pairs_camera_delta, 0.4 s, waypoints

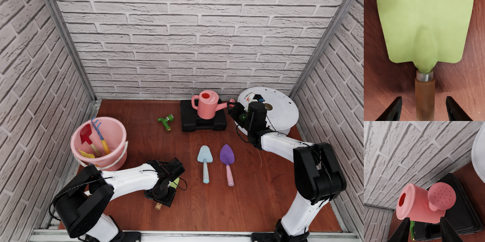R 228 -64 941, -31 -52 80, 64 51 58, 37. L -84 320 844, -2 63 78, 93 29 -22, 56. Camera 885, 2 -63 -78

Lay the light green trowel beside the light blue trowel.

R: position x=+3 y=-8 z=-14 rotation rx=+2.0 ry=-0.3 rz=+0.9 grip=+1 | L: position x=+0 y=+2 z=+5 rotation rx=-0.3 ry=-0.3 rz=+0.1 grip=-1
